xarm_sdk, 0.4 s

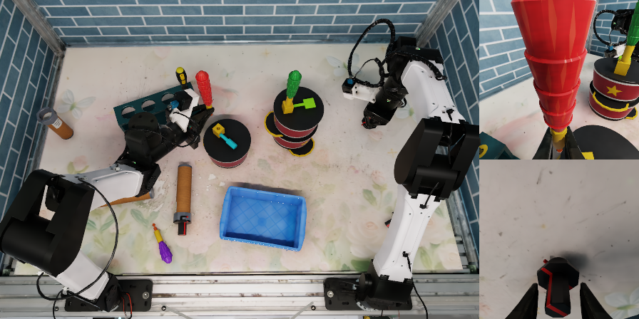R 455 -378 41, 0 0 -100, 83 -55 0, 41. L 421 71 150, 69 -70 -16, -71 -70 0, 14. Camera 10 -12 845, 37 1 -93, 0 -100 -1
right.set_servo_cartesian([454.6, -378.2, 40.7, -180.0, -0.1, 56.4])
right.set_gripper_position(367)
left.set_servo_cartesian([421.4, 70.7, 149.9, -179.9, -81.0, -45.4])
left.set_gripper_position(123)

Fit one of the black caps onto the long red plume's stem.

right.set_servo_cartesian([454.7, -378.1, 39.6, -180.2, 0.3, 56.2])
right.set_gripper_position(158)
left.set_servo_cartesian([421.5, 70.8, 149.9, -179.9, -81.0, -45.4])
left.set_gripper_position(112)
